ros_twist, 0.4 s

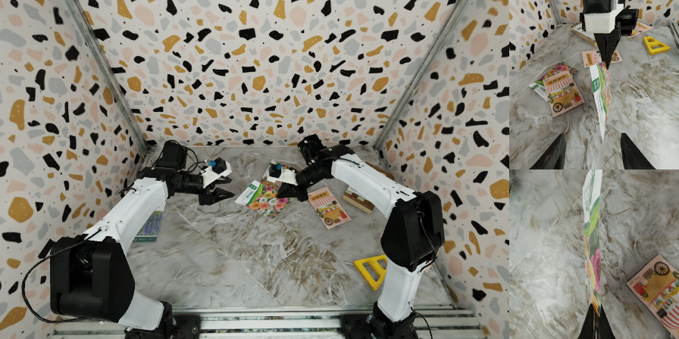R 357 -35 167, -5 65 -75, 100 -1 -7, 3. L 345 129 226, 21 -85 -48, -98 -21 -6, 50. Camera -55 61 795, 64 -2 -77, -1 -100 1

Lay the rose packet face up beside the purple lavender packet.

right_twist: {linear: {x: 0.000, y: 0.000, z: -0.001}, angular: {x: -0.01, y: 0.01, z: -0.01}}
right_gripper: {position: 0.000}
left_twist: {linear: {x: 0.004, y: -0.005, z: 0.002}, angular: {x: -0.05, y: 0.04, z: 0.01}}
left_gripper: {position: 0.050}
